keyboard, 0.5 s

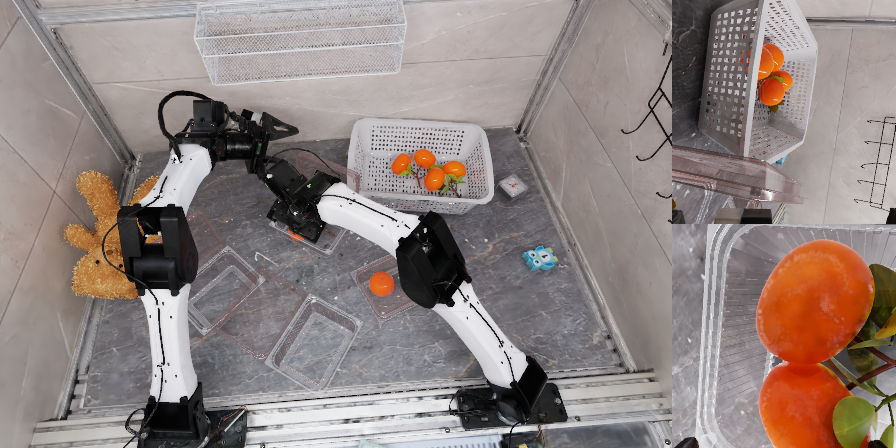R -116 816 547, -25 89 38, 86 38 -34, 78. L -125 685 663, 89 34 30, 32 -94 12, 92. Camera 889, -2 83 55, 100 2 0

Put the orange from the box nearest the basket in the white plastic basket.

R> f16 L> x1
